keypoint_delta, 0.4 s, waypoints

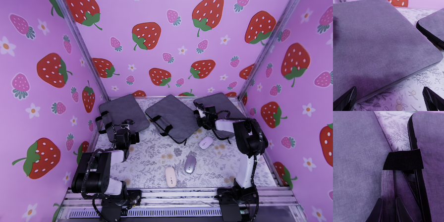R 233 833 614, -23 71 66, 94 -1 34, 20. L -252 812 480, -7 55 83, 100 -2 9, 94. Camera 879, -1 77 64, 100 1 0

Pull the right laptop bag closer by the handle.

R504491496506502501495502497 L508490500495500501506500501
